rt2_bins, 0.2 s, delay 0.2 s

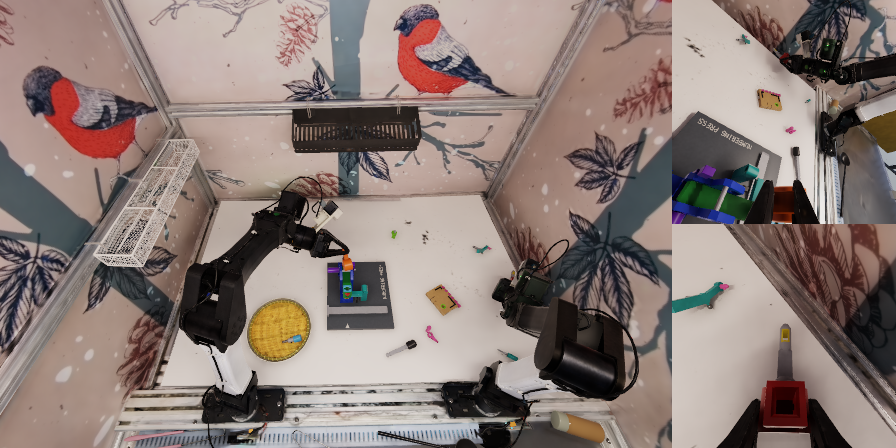R 298 -477 50, 66 -41 -63, -53 -85 0, 30. L 330 44 230, -10 -92 -38, -76 -18 63, 14. Camera -119 63 883, 64 0 -77, -2 -100 -1

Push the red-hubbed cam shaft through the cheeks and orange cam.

0 128 128 128 128 128 128 255 126 126 123 130 109 113 255
